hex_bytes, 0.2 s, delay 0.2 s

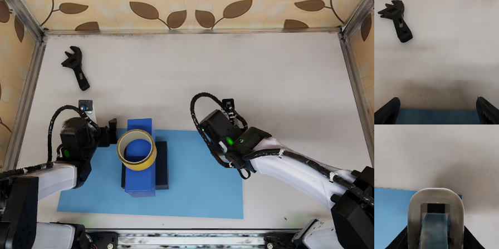R 103 783 293, 0 87 49, 100 -3 5, 56. L -288 815 360, 0 59 81, 100 0 0, 93. Camera 857, -1 92 40, 100 1 0

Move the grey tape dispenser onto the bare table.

8E38488827E27FA82CD84800800800800800800000
